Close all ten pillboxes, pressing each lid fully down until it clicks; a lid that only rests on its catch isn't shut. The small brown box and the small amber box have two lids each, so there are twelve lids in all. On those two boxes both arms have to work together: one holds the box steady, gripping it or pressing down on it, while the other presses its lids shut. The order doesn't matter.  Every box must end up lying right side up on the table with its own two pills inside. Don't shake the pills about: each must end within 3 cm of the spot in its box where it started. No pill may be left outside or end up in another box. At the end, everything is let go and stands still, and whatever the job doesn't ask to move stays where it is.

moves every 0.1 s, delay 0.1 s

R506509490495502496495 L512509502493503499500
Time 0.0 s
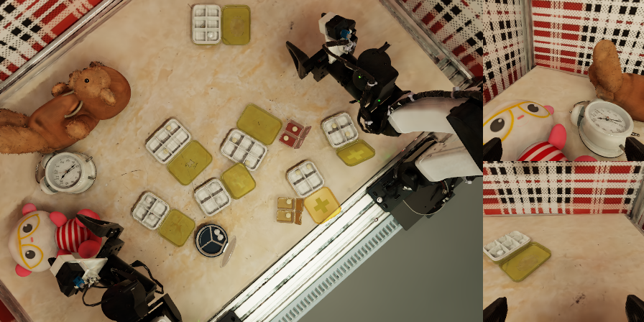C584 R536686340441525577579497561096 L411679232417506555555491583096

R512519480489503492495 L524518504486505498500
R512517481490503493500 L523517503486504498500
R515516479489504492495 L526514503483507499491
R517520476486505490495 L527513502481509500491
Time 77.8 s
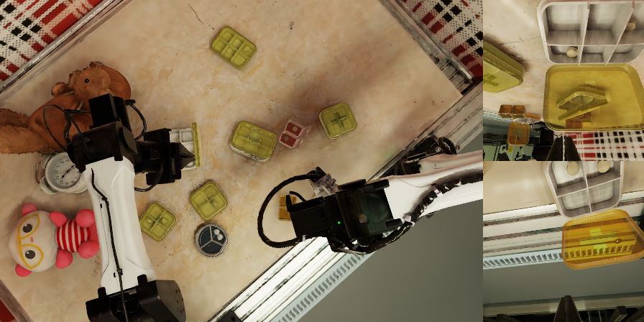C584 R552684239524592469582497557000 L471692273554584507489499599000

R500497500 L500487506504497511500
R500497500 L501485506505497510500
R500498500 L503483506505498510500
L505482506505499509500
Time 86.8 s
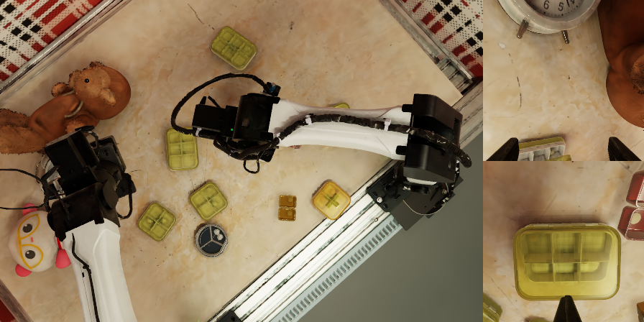C584 R506697283502600496593497464000 L430690271482591537470459586069

R495524496
R496523496
R504524495499499498500
R511525493498499494500
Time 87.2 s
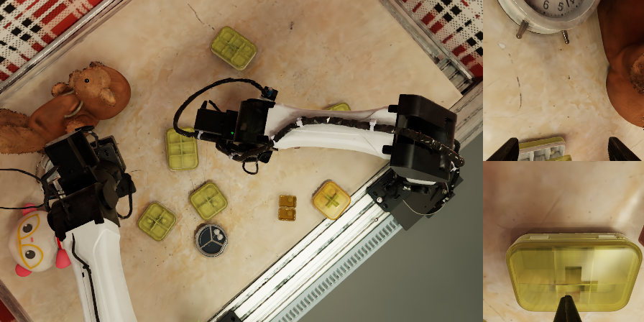C584 R505703283500600497593499464000 L430690271482591537470459586069

R507495496499499497500
R503471498499499499500
R503472498
R501478498
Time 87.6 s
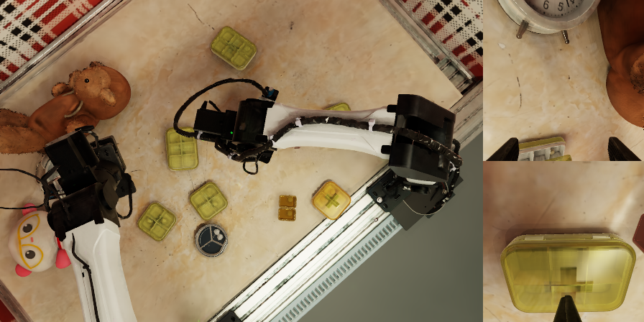C584 R505701283502600496593497464000 L430690271482591537470459586069

R506490496
R506493496
R504493497
R502493497
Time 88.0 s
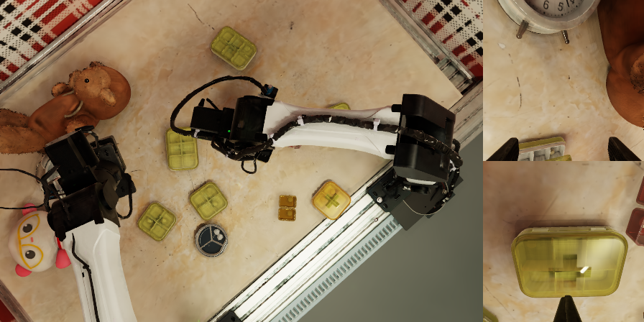C584 R505699283503600496593496464000 L430690271482591537470459586069

R501493497
R501494498
R501497498
R501500498
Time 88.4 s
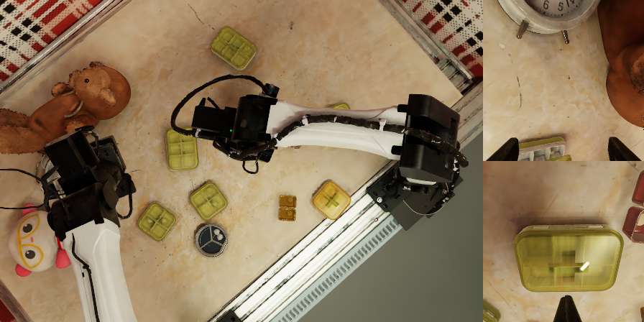C584 R505697283501600496593497464000 L430690271482591537470459586069

R502503498
R501503498
R500502499
hold
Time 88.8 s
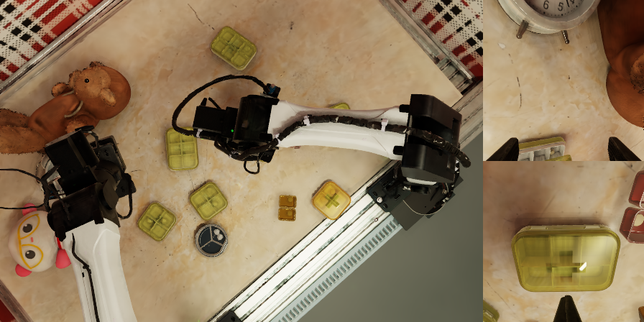C584 R506697283502600496593497464000 L430690271482591537470459586069

hold
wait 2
R506490508499500498512 L511502501498500499489
R512479516499500497512 L522504503497500498489
R514475518499499496510 L525505503497500497494
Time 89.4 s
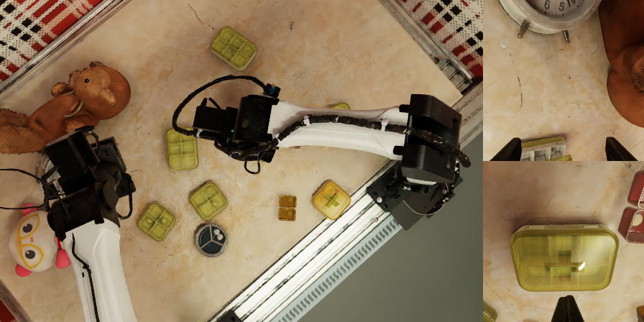C584 R507696283503600496593496465007 L430690271482591536470460586062

R510472526500502499514 L532506506495501496488
R508473528500504501513 L534507506494502495488
R506477528501505502519 L537507508493504494482
R505482526501506502513 L537508511493504494487
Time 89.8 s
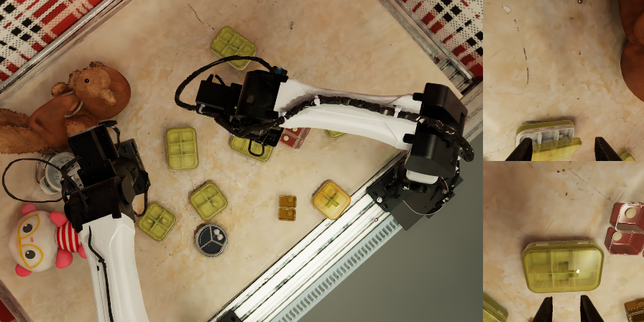C584 R509690291504600495592494462028 L440690272487593534472464589045

R503487517501504502506 L527511509494503495493
R502490514501504502513 L523514506493503494487
R501491513501505502513 L522513504493504493488
R500491512501504502507 L517510505494503494494
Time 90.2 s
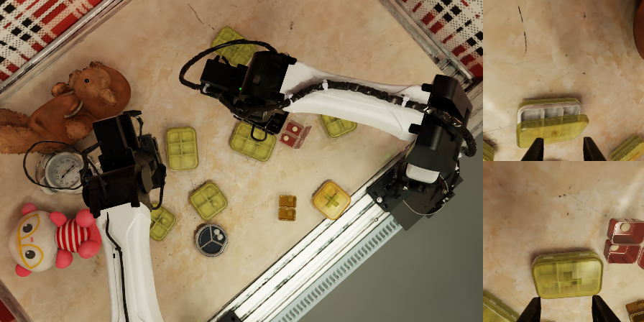C584 R511688296503600495590495458046 L449691275492595530476469592027

R500491512501505502513 L516510504494504494488
R499492511501506502512 L517510504493505494488
R500493511501507502514 L517510504492507493481
R500494511501508502508 L516510503491508493487
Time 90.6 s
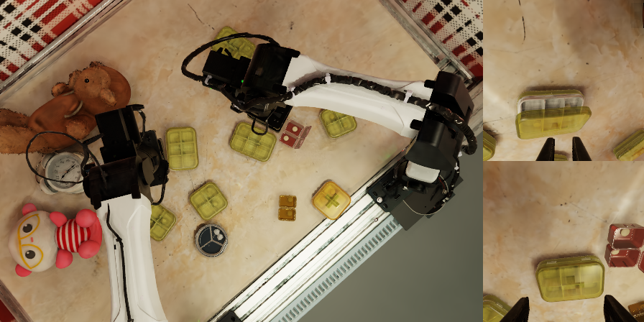C584 R511687298503600495589495455063 L452691276497596527477473593008

R500495511501509502505 L515511501491508492500
R500496511501510502500 L515511500490508492500
R500496511501509502500 L515511500491507492500
R499497510501509502500 L514511501491507493500
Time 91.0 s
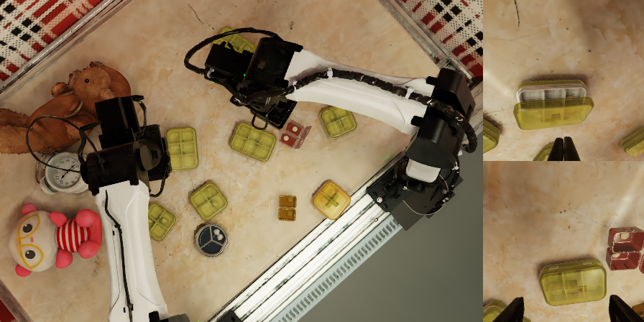C584 R512687300502600495587495450070 L454691278504597522481479596000

R499498510501508502500 L512511502493506494500
R499498510501507502500 L511510505494505496500
R499498509501506502500 L510511504495503497500
R498498507501505502500 L509510502496502497500
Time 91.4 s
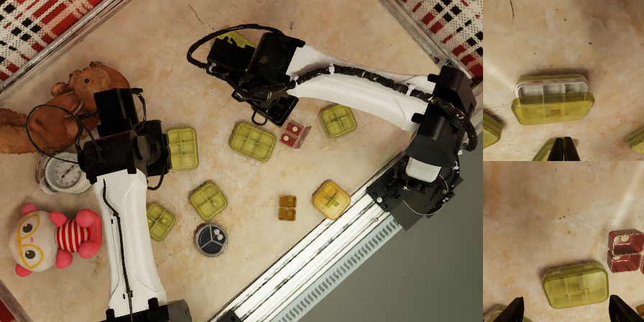C584 R513687302502600495584495447070 L455691279508598519485483597000

R497498505501504502500 L508511500496502498500
R497498505501504502500 L506510500496502498500
R497498505501504502500 L506510501497501498500
R497498505501503502500 L506510501497501498500
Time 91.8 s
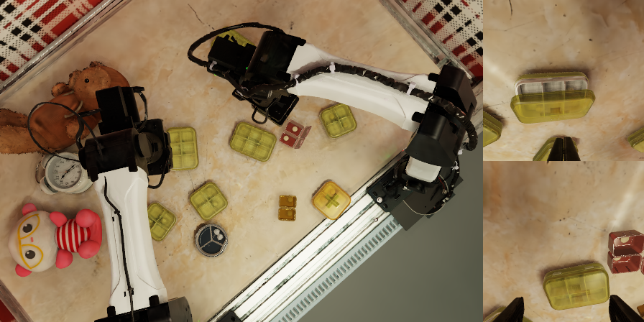C584 R513687302502600495584495446070 L456691279509598518485484598000

R497498504501503501500 L505510501497501498500
R498498503 L503506501
R498498502 L501502501
R498499502
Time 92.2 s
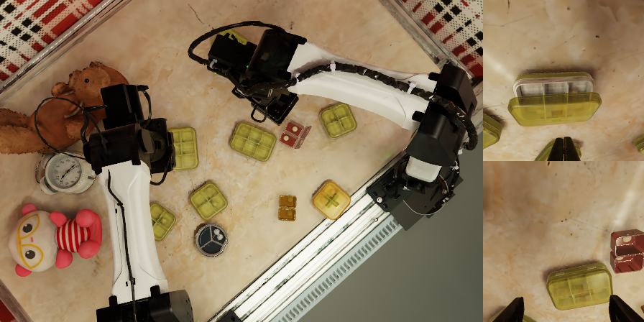C584 R513687303501600495582496443070 L457694279511598515486487598000

hold
hold
hold
hold
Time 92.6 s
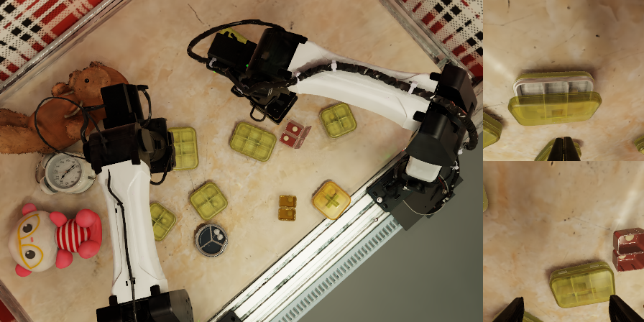C584 R512687303500600495582497443070 L458694280511598515486487598000

R501502500
hold
R501502500
R501502500
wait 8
L497514503502501501506
L494528506504502501500
L494534506504503501500
L496530505503502501500
L495525505
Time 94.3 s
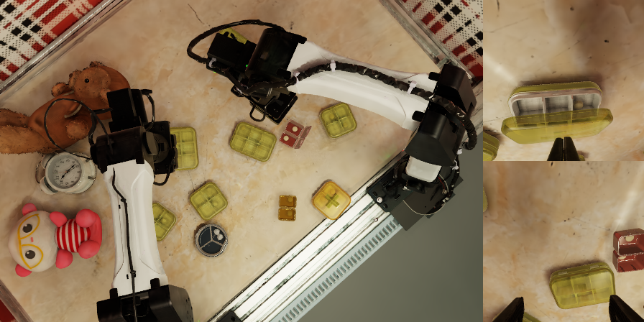C584 R512687303501600496582497443070 L458701280511598515489486598000

L496525503501500500500
L496526500
L498527493496499499500
L501532484492499498500
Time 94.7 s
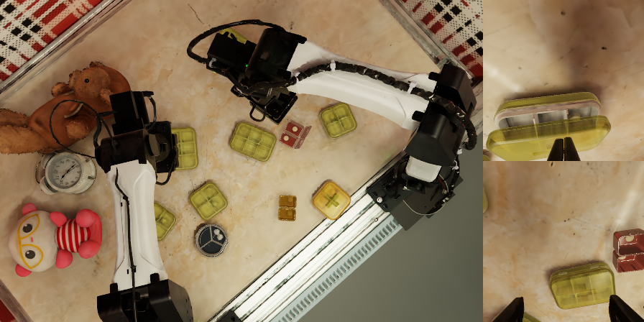C584 R512687303501600496582497443070 L457705281511598518490483598000

L502502489494499499500
L501469497499499500500
L501470498
L501478498
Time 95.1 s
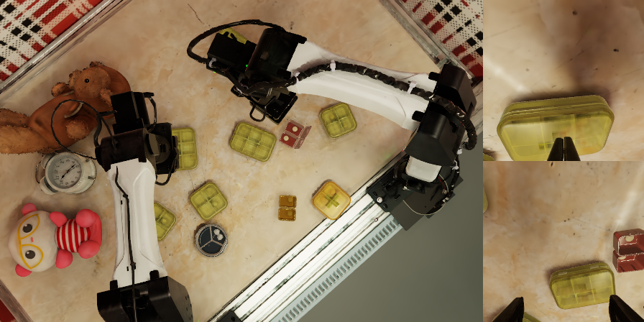C584 R512687303501600496582497443070 L457704280512598516489485598000

L502492493
L502496492
L501495495
L500495496
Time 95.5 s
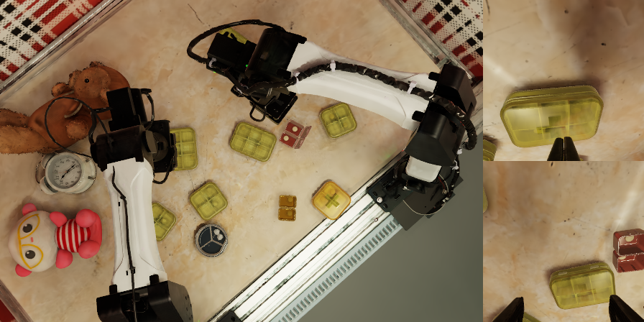C584 R512687303501600496582497443070 L457702280512598515489486598000

L500495497
L500495498
L501496498
L500497499
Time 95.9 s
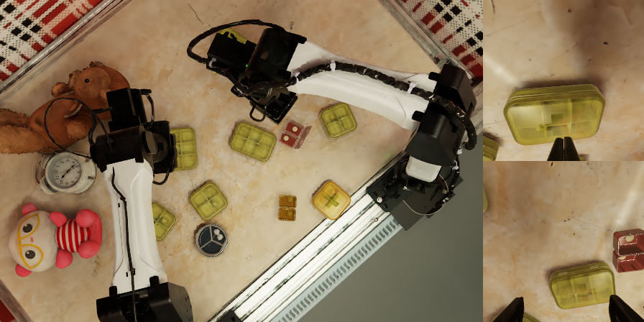C584 R512687303501600496582497443070 L457701280512598515489486598000

hold
hold
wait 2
R507502500499498502500 L491491493498500499514
R514503499497496504500 L482482487496500499514
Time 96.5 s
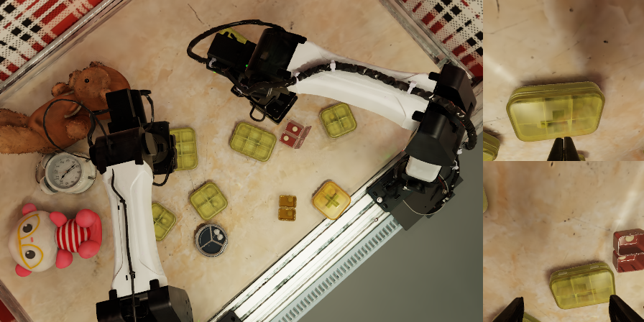C584 R513687303501600495582496443070 L457700279512598515489486598002

R516502500497495507500 L476475483496500499509
R518493500495494511500 L467474486499498500515
R520488499494494514500 L465478488499497500515
R521489498492494514500 L464481491501496500522
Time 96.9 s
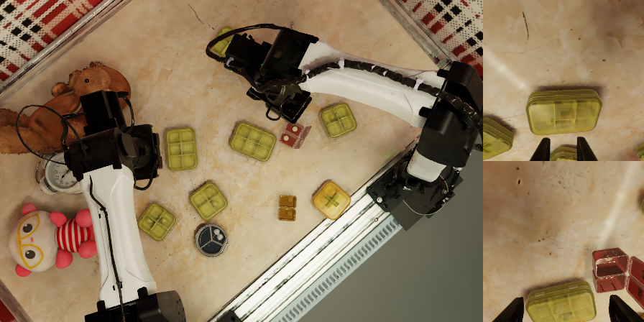C584 R522692303504599490583492445070 L449694275512598513485489598024

R517491497492494513500 L466484494502496501515
R506491497494494512500 L477495494500498500508
R502491496494494512500 L482499496500498500514
R501491496493494512500 L484501499500497500514
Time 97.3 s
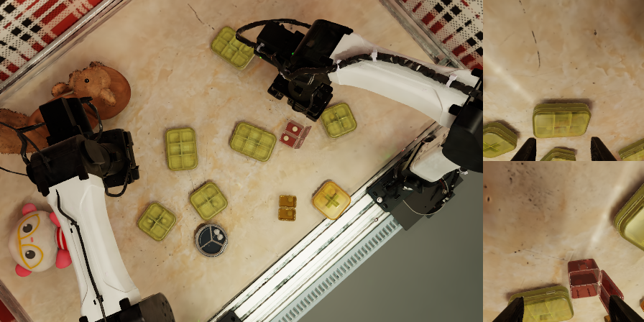C584 R531692303499598482585492448070 L439689273510598515478487597045

R499490497495496511500 L487502501501497500508
R498490497494496511495 L487503501501496500515
R498489496494495512495 L488504501500495500515
R499490496492495512500 L488505501500494500508
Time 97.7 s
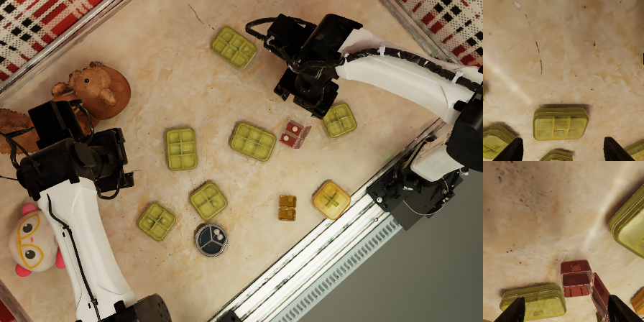C584 R533693303495597476586492450067 L436688272509598516476486596066

R501489497492495513500 L487505501500493500500
R500489496492495513500 L487506501501493500500
R502490495492495512500 L487507501501493500500
R501490496493496510500 L489507500500495500500
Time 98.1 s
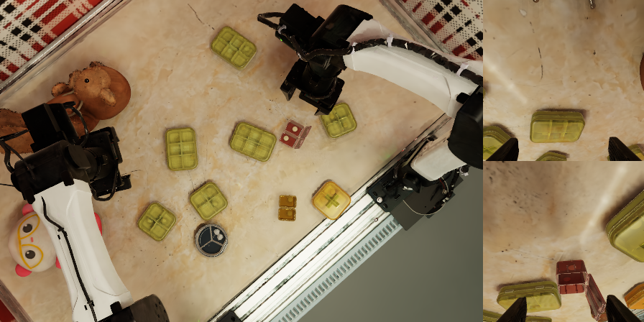C584 R535694304490595469588494453065 L434688271509598517470486594070

R502490497495497508500 L490506500500496500500
R501491497496498507500 L491506500
R499491496497499506500 L493505501
R498491495498499505500 L494505501
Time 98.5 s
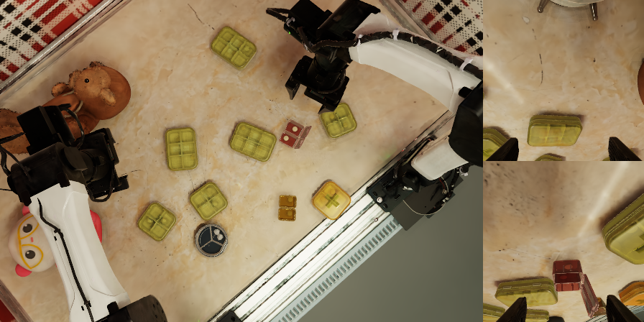C584 R537694305487593465589495454065 L432689271508598517467486593070

R496491495498499505500 L496505501
R496491495499499505500 L496506501
R496491495499499505500 L496505501
R497492496499499505500 L496505501
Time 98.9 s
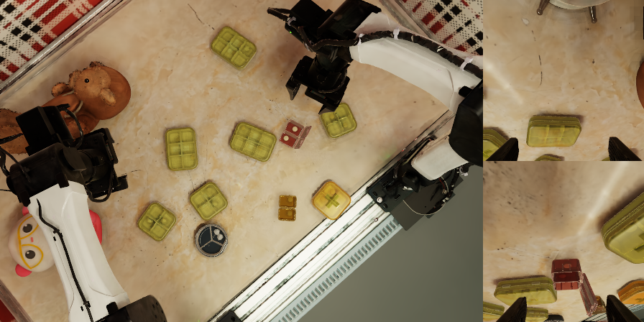C584 R537694305486592464589495455065 L432689271508598518466486593070

R498493497500499504500 L497505500
R499496498 L499505500
L500505500
L500505500
